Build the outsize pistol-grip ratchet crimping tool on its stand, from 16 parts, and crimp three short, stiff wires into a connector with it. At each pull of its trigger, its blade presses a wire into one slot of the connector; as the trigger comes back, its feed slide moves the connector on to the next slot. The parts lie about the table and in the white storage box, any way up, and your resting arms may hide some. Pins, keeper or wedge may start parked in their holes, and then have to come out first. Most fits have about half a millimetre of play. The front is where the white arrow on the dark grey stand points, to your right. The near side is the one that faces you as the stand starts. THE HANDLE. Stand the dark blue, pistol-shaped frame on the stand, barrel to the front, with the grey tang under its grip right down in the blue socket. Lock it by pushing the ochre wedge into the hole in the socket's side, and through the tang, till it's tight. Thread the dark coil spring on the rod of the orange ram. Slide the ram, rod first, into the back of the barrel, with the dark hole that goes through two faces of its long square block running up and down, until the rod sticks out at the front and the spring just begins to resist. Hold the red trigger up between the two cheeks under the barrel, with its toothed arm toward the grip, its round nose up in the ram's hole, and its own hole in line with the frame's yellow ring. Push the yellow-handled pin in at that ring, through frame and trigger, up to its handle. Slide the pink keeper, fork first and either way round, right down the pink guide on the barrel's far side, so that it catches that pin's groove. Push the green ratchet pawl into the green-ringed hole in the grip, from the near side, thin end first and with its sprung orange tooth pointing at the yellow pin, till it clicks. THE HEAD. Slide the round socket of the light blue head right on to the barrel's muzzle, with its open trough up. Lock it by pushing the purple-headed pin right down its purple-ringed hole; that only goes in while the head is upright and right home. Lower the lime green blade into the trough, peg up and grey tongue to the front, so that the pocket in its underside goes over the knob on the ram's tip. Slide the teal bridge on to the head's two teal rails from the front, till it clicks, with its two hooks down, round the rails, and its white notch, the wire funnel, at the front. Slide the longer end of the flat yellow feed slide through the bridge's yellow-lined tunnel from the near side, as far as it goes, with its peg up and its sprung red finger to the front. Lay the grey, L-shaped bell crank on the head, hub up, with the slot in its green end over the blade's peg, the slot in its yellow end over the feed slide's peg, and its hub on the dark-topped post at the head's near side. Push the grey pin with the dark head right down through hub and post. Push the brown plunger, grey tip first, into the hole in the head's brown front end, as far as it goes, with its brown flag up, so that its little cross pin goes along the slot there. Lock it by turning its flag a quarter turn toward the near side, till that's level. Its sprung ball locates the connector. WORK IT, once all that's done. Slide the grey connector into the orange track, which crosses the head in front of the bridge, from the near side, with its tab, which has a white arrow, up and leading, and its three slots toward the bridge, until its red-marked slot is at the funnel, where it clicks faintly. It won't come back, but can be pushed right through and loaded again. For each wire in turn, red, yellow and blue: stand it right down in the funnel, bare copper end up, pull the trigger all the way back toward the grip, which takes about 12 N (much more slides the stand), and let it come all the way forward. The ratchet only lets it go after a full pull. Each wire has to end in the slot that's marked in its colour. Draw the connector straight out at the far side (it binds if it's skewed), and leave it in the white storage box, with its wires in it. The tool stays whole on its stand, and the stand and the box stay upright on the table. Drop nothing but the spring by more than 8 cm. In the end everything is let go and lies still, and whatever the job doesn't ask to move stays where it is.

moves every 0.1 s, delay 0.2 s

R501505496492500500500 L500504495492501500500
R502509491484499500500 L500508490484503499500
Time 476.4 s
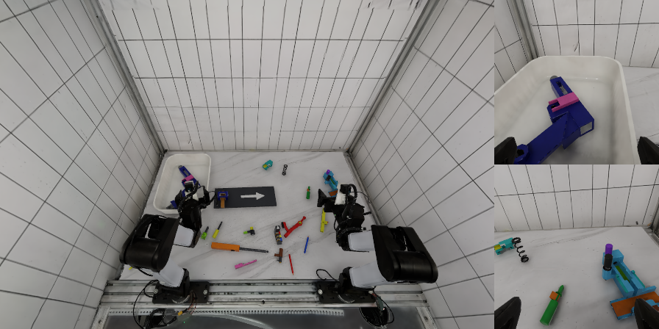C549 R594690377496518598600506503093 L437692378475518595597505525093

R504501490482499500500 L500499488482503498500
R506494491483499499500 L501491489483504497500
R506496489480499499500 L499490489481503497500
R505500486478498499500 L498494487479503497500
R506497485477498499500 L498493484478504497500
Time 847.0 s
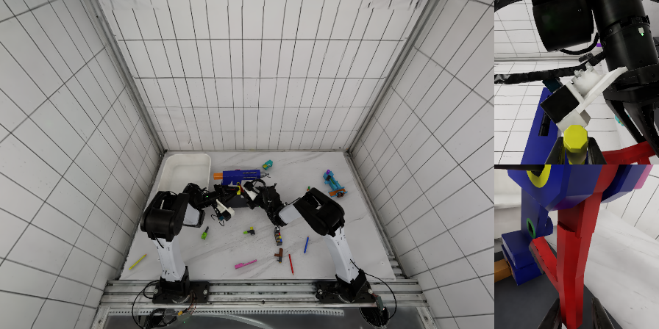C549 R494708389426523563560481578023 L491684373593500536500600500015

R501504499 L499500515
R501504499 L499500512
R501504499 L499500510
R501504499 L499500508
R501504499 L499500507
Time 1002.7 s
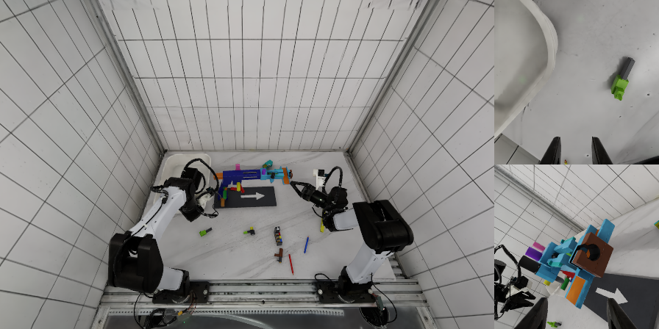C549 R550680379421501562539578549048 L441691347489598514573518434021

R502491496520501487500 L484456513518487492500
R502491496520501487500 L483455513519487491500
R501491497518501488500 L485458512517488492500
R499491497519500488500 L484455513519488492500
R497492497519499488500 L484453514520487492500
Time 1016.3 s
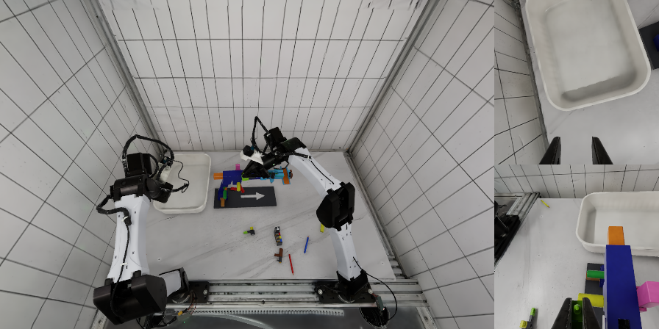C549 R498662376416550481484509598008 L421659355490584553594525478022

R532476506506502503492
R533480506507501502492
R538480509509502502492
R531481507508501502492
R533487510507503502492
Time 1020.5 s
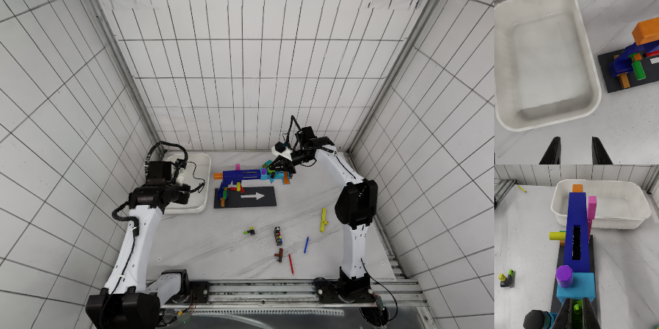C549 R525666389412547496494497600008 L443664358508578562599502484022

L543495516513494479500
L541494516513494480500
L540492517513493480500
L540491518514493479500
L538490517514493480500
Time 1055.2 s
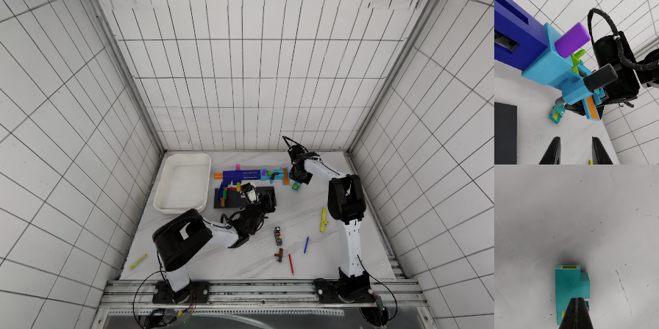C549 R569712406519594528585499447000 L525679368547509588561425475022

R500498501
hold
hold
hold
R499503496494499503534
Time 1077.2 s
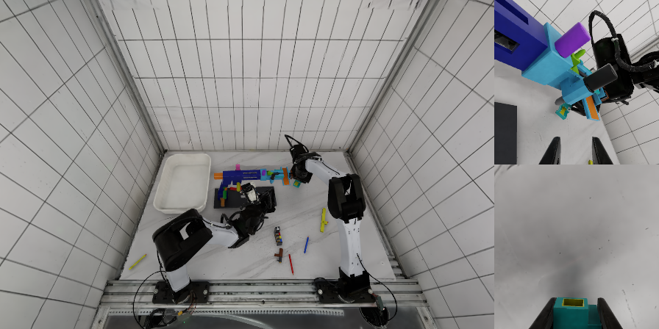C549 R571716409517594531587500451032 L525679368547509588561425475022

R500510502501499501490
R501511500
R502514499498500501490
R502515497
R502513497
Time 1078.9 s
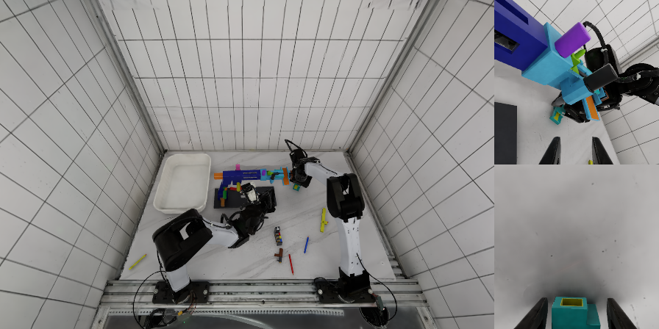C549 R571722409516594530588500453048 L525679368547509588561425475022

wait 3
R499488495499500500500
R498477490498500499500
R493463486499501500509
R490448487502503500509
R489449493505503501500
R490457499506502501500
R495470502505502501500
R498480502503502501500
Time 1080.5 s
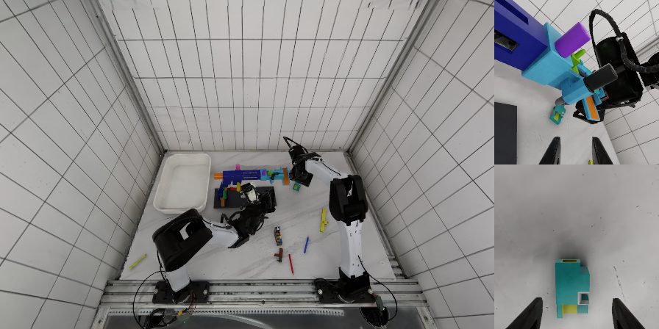C549 R569711404517594528587499451057 L525679368547509588561425475022

R498495501
R499499500
hold
hold
hold
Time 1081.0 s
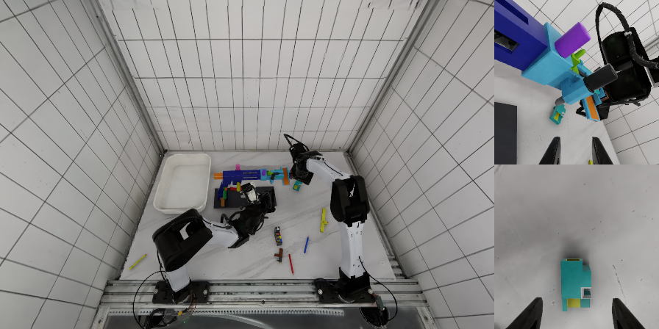C549 R569709405517594530587500450057 L525679368547509588561425475022

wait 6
R501513504501499500500
R501524510502499500500
R501522509
R502526508
R504533504498499499500
R505534501496499498500
R504529501496499498500
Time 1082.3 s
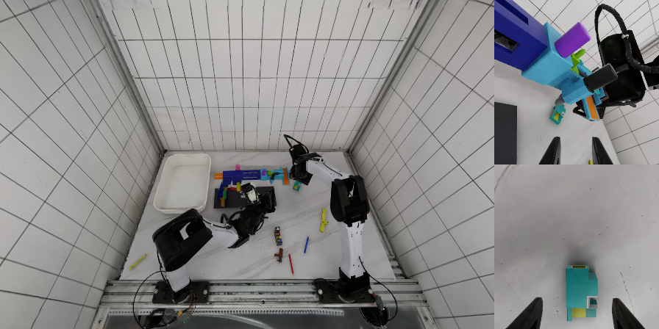C549 R568711406516593533587503451057 L525679368547509588561425475022

R504525500496500499500
R504522499497500499500
R504522499496500499500
R504522499496500499460
R503518499497500499460
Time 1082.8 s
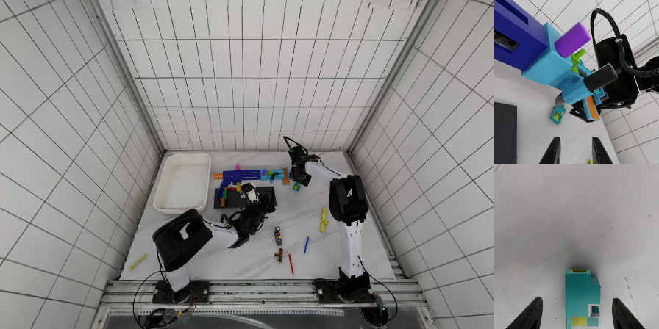C549 R568714407516593533587503451057 L525679368547509588561425475022

R502511499498500499463
R500510499498499501482
R500509497
R500509497
R500509496
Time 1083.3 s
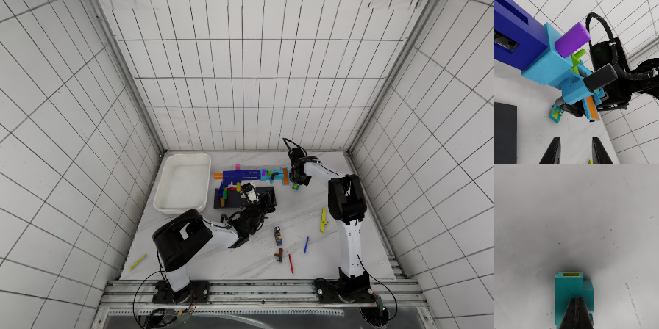C549 R569716407518593533587501451000 L525679368547509588561425475022

R500509497
R501493497
R501478496
R501479496
R500480497
R499480500
R499480503
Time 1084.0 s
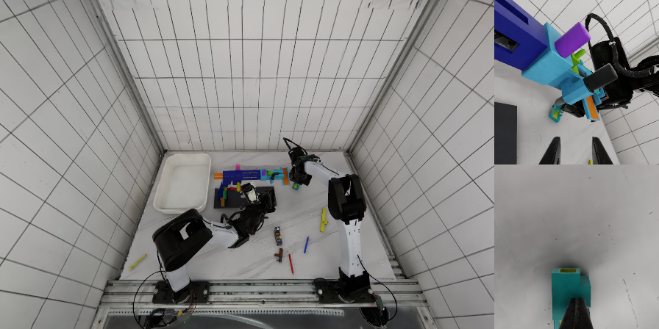C549 R569716405517595528588499452000 L525679368547509588561425475022

R499480505504500500500
R499480506504500500500
R499481505504500500500
R500483504504500500500
R500487502
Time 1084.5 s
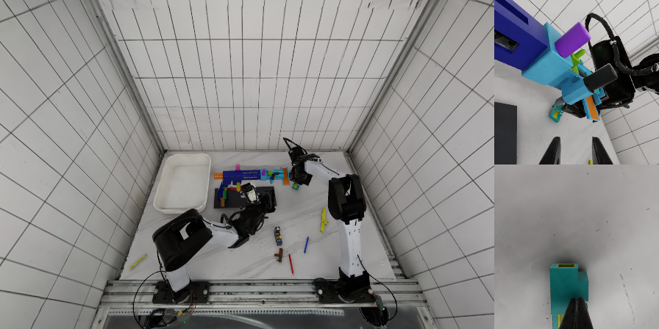C549 R569715406516595528588499452000 L525679368547509588561425475022

R500488501
R500489501
R501490501
R501495501
hold
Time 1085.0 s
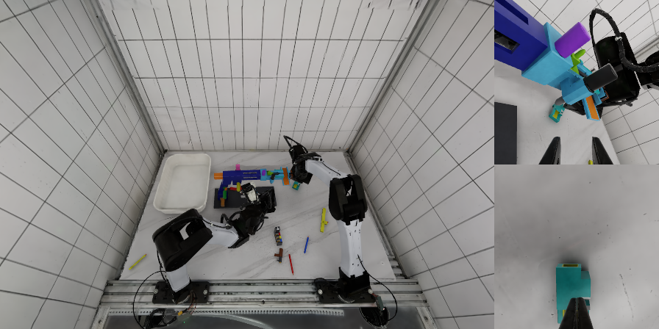C549 R569711406516594531588501452000 L525679368547509588561425475022

R501504499
R501504499
R501504499
R501504499
R500504499
R500504499
R500504499
R500503500
R500503500
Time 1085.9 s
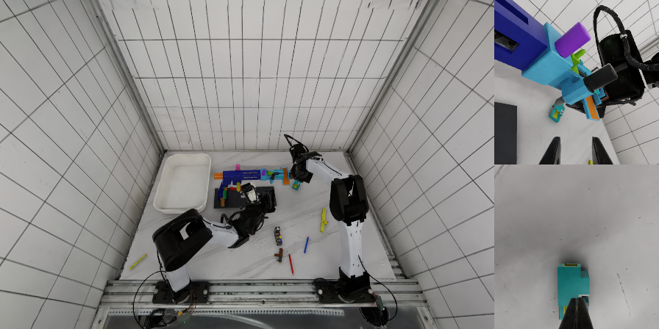C549 R569711406516594531587501452000 L525679368547509588561425475022

hold
hold
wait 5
R500503502499500500540
R499504505499500500540
R499505508499499500540
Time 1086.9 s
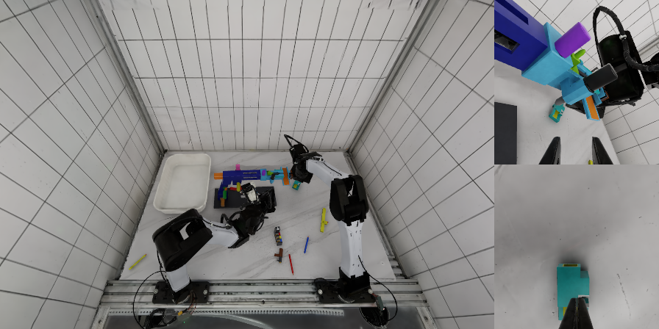C549 R569711406516594531588501452015 L525679368547509588561425475022

R498503508499499500518
R499501505499499500510
R500499503
hold
R500499502
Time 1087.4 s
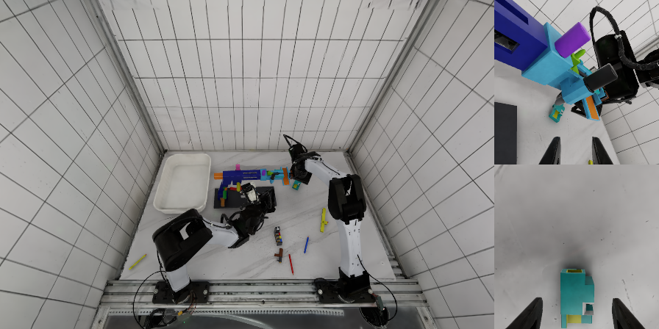C549 R569712408517594531588500453057 L525679368547509588561425475022

R500499502
hold
hold
R500502500
hold
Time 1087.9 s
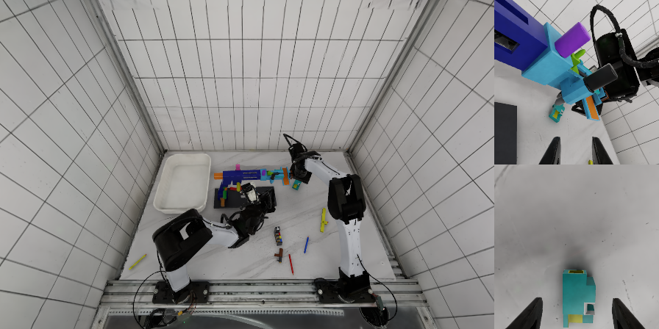C549 R569712409517594531588500453057 L525679368547509588561425475022

hold
hold
hold
R500512504502500501500
R501523507
R501524506
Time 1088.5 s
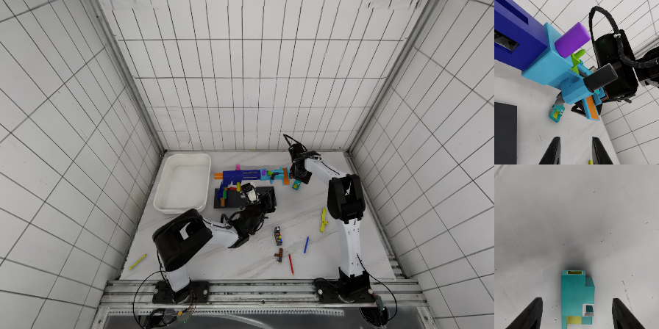C549 R569713409516594531588500453057 L525679368547509588561425475022

R501530501
R501528498499500500500
R501521498
R500514500
R500509499
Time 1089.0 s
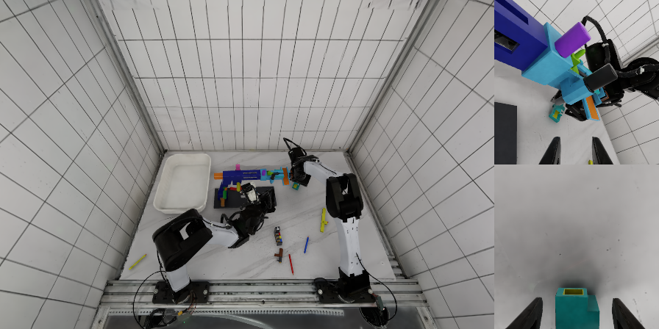C549 R570721410517594531588500452057 L525679368547509588561425475022

R500506499
R500506498
R500506497499500500460
R500506497499500500460
R500506497499500500463
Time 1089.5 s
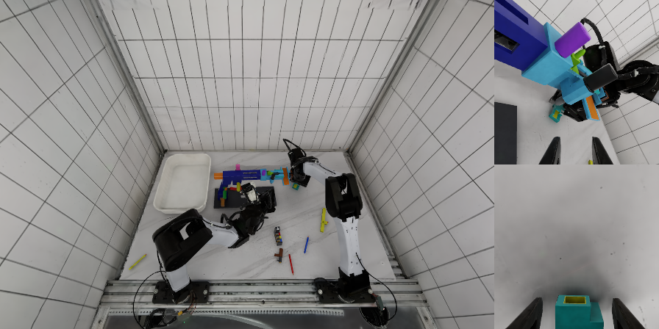C549 R570721410516593531588501452037 L525679368547509588561425475022

R500506497499500500468
R500506497499500500468
R500505497499500500468
R501491497
R500476496
R500476496
R500476499
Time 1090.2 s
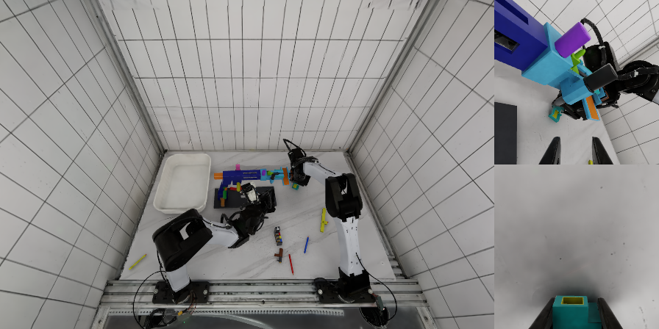C549 R570721410517594530588500452032 L525679368547509588561425475022

R499477502
R499477504503500501490
R498478505504500501490
R498478506504500501490
R498479506504500501490
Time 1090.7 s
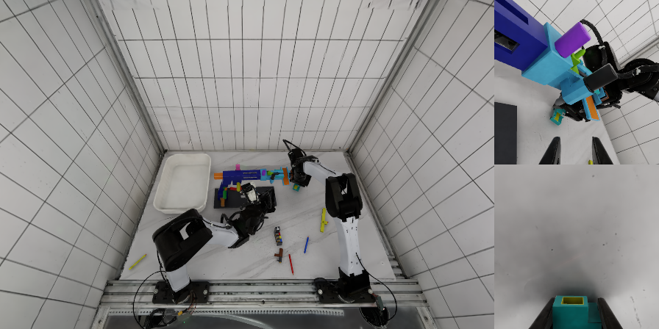C549 R570721408517595527588498452032 L525679368547509588561425475022

R499481505504500501490
R499486503
R500493501
hold
R500503499
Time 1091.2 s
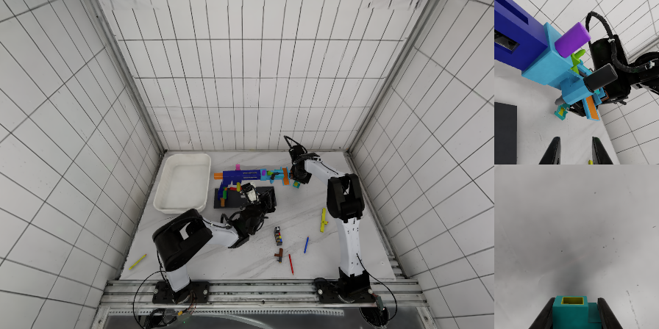C549 R570715410516594531588501452032 L525679368547509588561425475022

R500503499
R500503499
R500503500
R500503499
R500503500
R500503500
R500503499
R500503500
R500508497499501500490
R500512495500502500490
R500512494
R500514494
R500509499501502500490
R501508501
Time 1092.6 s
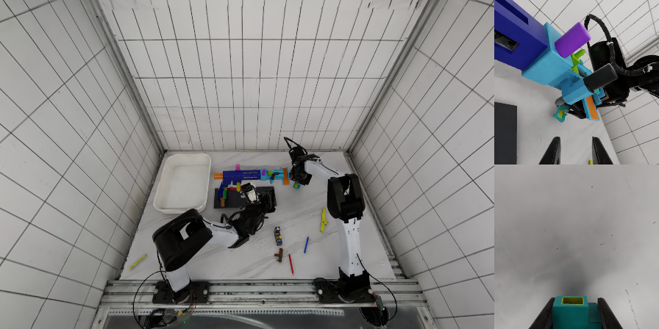C549 R570718408517594529588499452032 L525679368547509588561425475022

R501510501
R502513499499502500490
R502514498
R502513498
R502513498
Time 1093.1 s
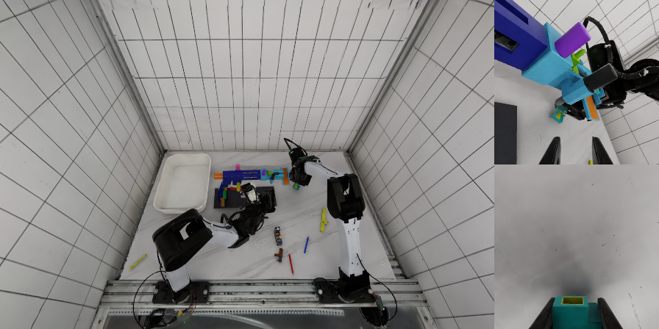C549 R570719408516594531587501451032 L525679368547509588561425475022

R502513498
R502513498
R502513498
R502511497
R502506497499501499517
R501502499500500499517
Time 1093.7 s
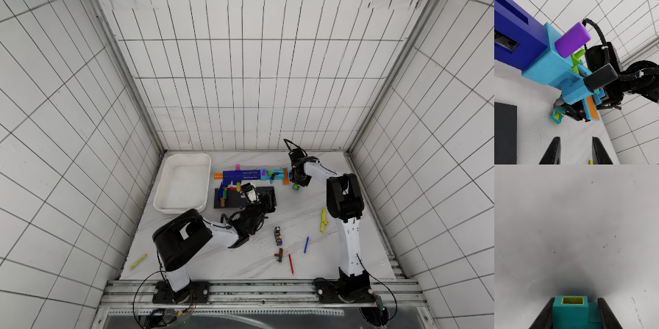C549 R570721408517594530587500450033 L525679368547509588561425475022

R501502499500500499515
hold
hold
hold
hold
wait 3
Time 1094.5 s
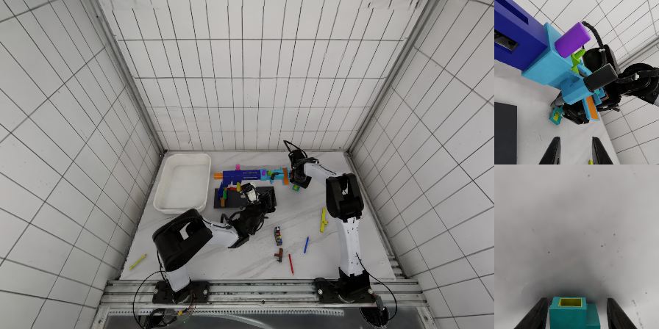C549 R571722408517594530586500450048 L525679368547509588561425475022

hold
R498488495498499500500
R497478490497499499500
R493462488499499500509
R491447490502499501509
R490449494505499502500
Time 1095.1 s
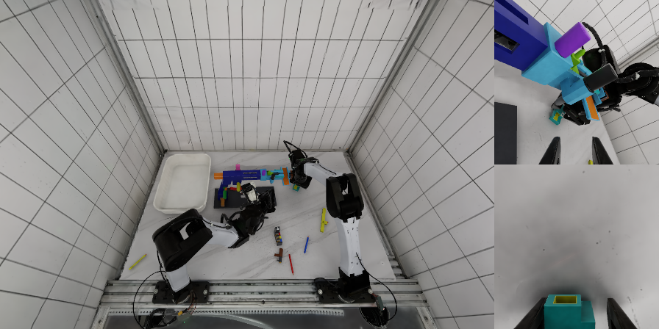C549 R571721405519595525586496450055 L525679368547509588561425475022

R490454500506499502500
R493467502505499502500
R496477502504500501500
R496480501503500501500
R496480501503500501500
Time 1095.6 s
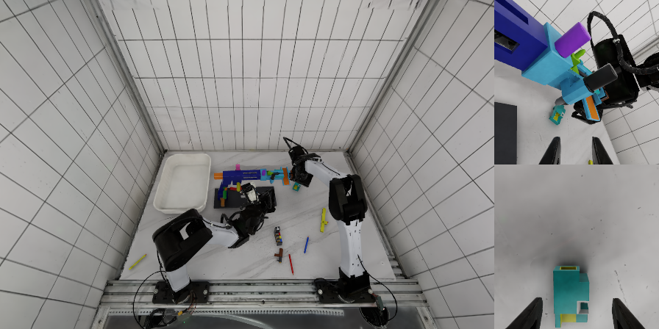C549 R570714404518595527587497450057 L525679368547509588561425475022

R496480502504499501500
R496482503504499501500
R498488503503500501500
R499497502
R500504500
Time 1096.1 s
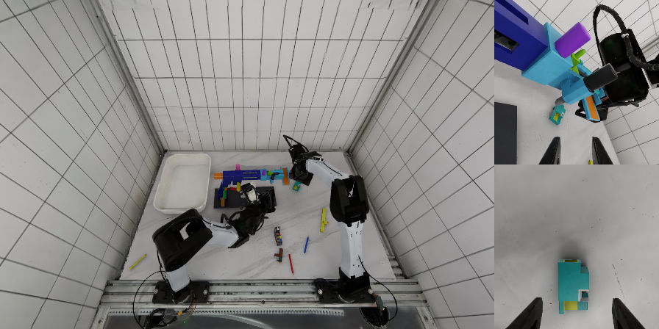C549 R569708405517594530587500451057 L525679368547509588561425475022

R501505499
R501505499
R501505499
R500505499
R501505499
R500505499
R500505499
R501505499
R500516503500500500500
R499527507501500500500
R501535506
R503538503498500499500
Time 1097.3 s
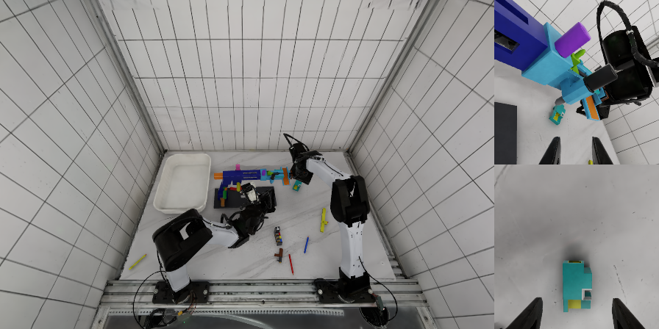C549 R568709405517593532587501450057 L525679368547509588561425475022

R504528502
R503515503
R503508503
R502506502
R503506500
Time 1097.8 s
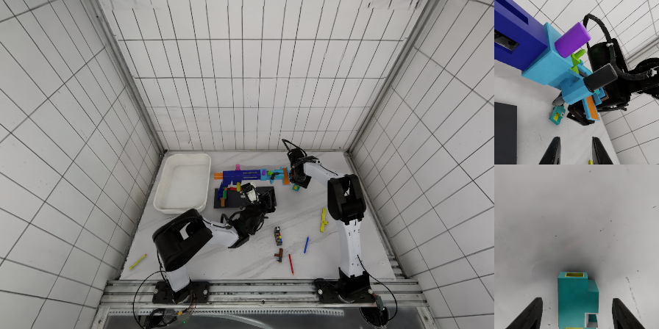C549 R568717406517594530587500450057 L525679368547509588561425475022

R503507500499500500460
R503507500499500500460
R502506499499500500463
R502506499499500500469
R502506499499500500469
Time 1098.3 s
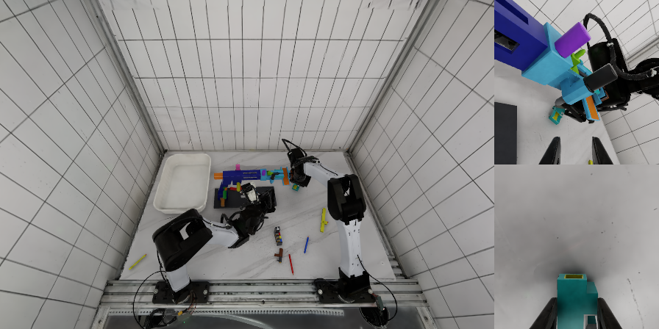C549 R568717406517594531587500450032 L525679368547509588561425475022

R501506499499500500469
R501491499
R501476499
R501476499
R501477501
R500482501
R499484501
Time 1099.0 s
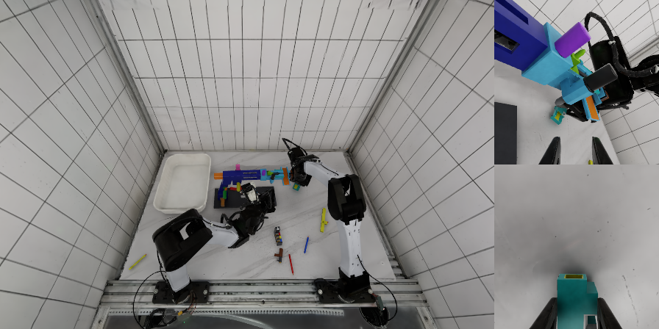C549 R569715406518594529587499450032 L525679368547509588561425475022

R499484502
R498483503
R498485503
R499487502
R499491501
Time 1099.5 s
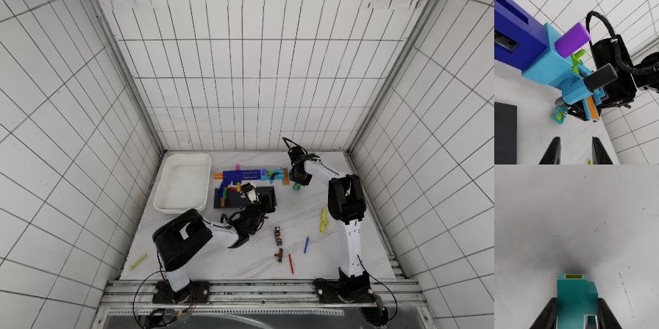C549 R569714406518594529587499450032 L525679368547509588561425475022

R499492501
R499492502
R499492502
R499493502
R499495501
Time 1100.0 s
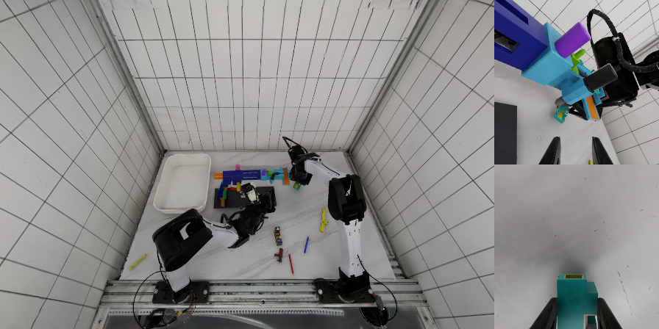C549 R569712406518594529587499450032 L525679368547509588561425475022

hold
hold
R499502500
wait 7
R499508501
R498513502
R498516501
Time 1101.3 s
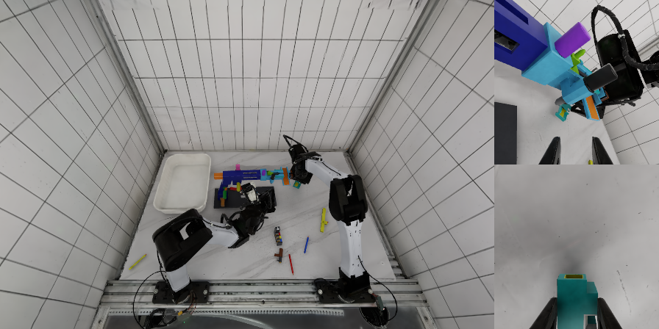C549 R569711406517594530587500450032 L525679368547509588561425475022

R498519499
R499522496497500498490
R500525493496500498490
R502528492495500498490
R503527492495500498490
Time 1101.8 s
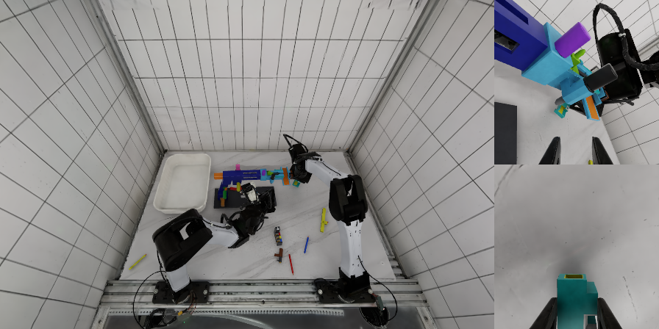C549 R568711408516593533587503450032 L525679368547509588561425475022

R502523493495500498490
R501522494495500498490
R501521494495500498490
R501521494495500498490
R502521494495500498514
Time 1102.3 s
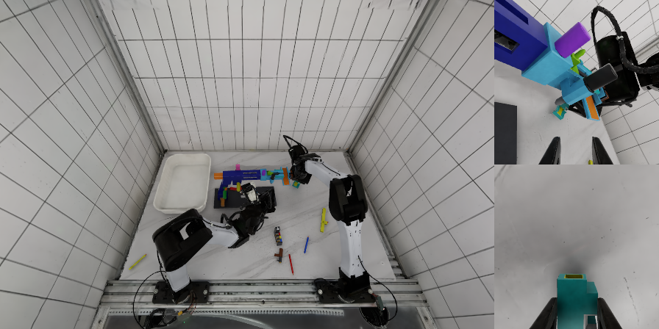C549 R568712408516593533587502450032 L525679368547509588561425475022

R502519494495500498514
R502512495497500498512
R501505496
R501501498
hold
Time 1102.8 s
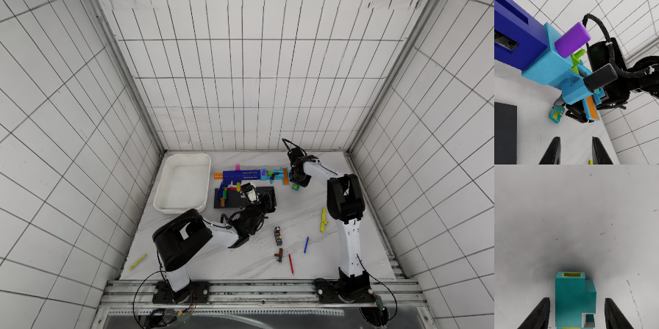C549 R569718406517594529587499450044 L525679368547509588561425475022

R500502500
R500504500
R500504500
R500503500
hold
hold
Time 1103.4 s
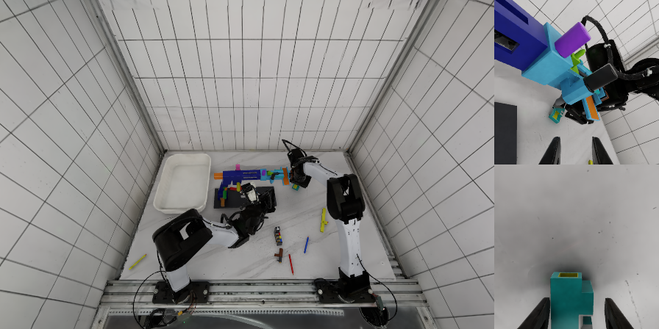C549 R569718406518594529587499450044 L525679368547509588561425475022

hold
hold
hold
hold
hold
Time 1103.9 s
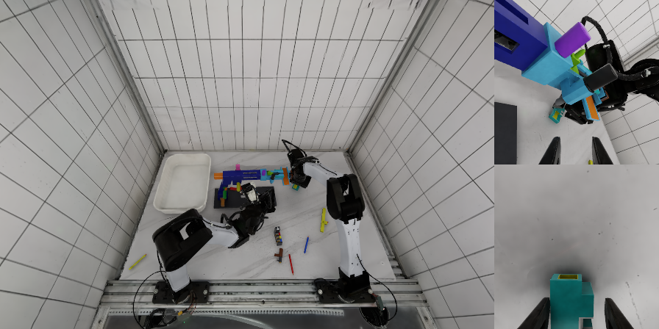C549 R569719406518594529587498450044 L525679368547509588561425475022

hold
R498500501
R497499502
R497499502
R498497503
R499494503501500500460
R499493504501501500460
R499493504501501500469
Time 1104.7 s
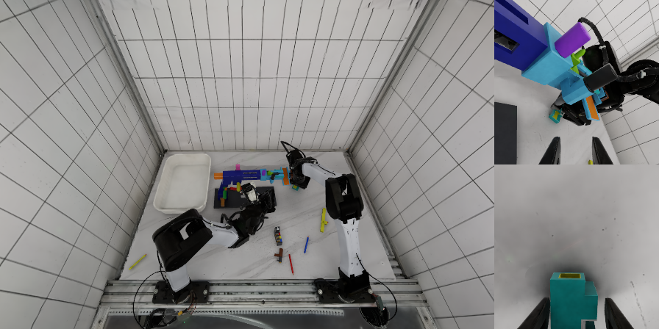C549 R569720405519594528587497451032 L525679368547509588561425475022

R499493504501501501468
R500494503501501501468
R500481501
R501467501
R501469501
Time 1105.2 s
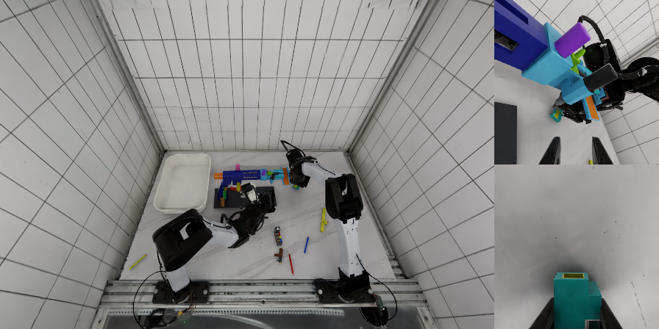C549 R568719406519594528587497451032 L525679368547509588561425475022

R501477499
R503487496
R502488497
R501487500
R501487501
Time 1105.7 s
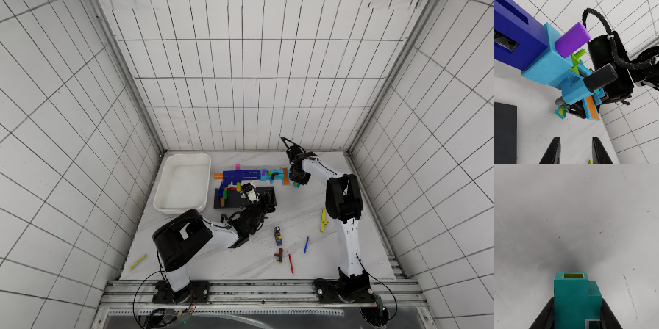C549 R568715406519594527587496451032 L525679368547509588561425475022

R501488502
R500491501
R499496501
hold
R500504499
